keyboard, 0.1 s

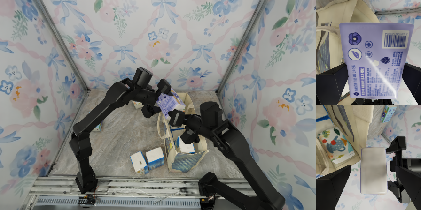R 91 492 349, -55 45 71, -78 -58 -24, 86. L 49 494 421, 77 58 24, 51 -81 30, 80. Camera 867, 1 77 63, 100 -1 0

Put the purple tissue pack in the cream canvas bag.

R> a1 f1 w2 x1 L> x40
